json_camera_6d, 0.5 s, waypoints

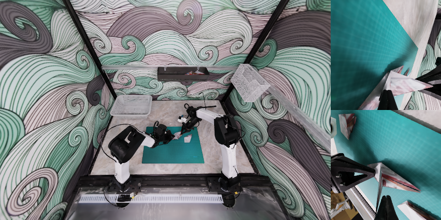R 131 186 827, -56 73 39, 71 18 68, 0. L 68 216 833, 72 12 69, 54 -72 -44, 0. Camera 800, 0 -65 -76
{"right": {"position": [0.131, 0.186, 0.827], "rotation": [-0.427, -0.658, 0.620, 0.708, 0.183, 0.682], "gripper": 0.000}, "left": {"position": [0.068, 0.216, 0.833], "rotation": [-0.440, -0.688, 0.578, 0.542, -0.716, -0.439], "gripper": 0.000}}

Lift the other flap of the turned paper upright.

{"right": {"position": [0.075, 0.186, 0.801], "rotation": [-0.413, -0.691, 0.594, 0.700, 0.177, 0.692], "gripper": 0.000}, "left": {"position": [0.065, 0.225, 0.836], "rotation": [-0.432, -0.679, 0.593, 0.569, -0.716, -0.405], "gripper": 0.000}}
